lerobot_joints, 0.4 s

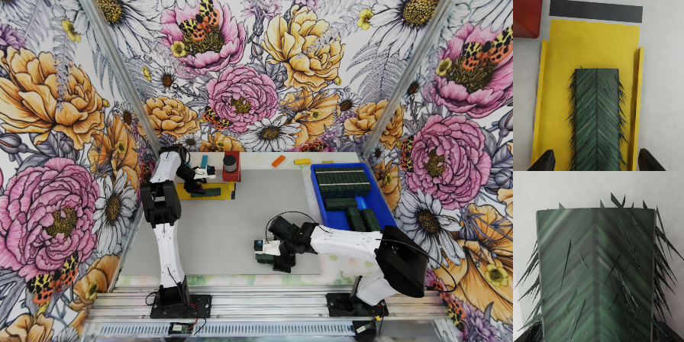R joints 56 90 49 -31 -10 -28, 153 -28 38, 3 35 -94, 100 -9 0, 80. L joints 8 138 124 -78 28 93, 463 287 73, 2 -46 -89, -100 -7 1, 62. Camera -134 51 885, 65 -1 -76, -1 -100 0
{"right_j1.pos": 55.7, "right_j2.pos": 89.6, "right_j3.pos": 49.2, "right_j4.pos": -31.5, "right_j5.pos": -10.2, "right_j6.pos": -27.7, "right_grip.pos": 88, "left_j1.pos": 8.2, "left_j2.pos": 138.0, "left_j3.pos": 123.9, "left_j4.pos": -78.0, "left_j5.pos": 27.7, "left_j6.pos": 93.4, "left_grip.pos": 69}

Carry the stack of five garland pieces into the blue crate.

{"right_j1.pos": 55.5, "right_j2.pos": 89.7, "right_j3.pos": 48.8, "right_j4.pos": -32.0, "right_j5.pos": -9.4, "right_j6.pos": -27.6, "right_grip.pos": 85, "left_j1.pos": 8.2, "left_j2.pos": 138.0, "left_j3.pos": 123.9, "left_j4.pos": -78.0, "left_j5.pos": 27.7, "left_j6.pos": 93.4, "left_grip.pos": 69}
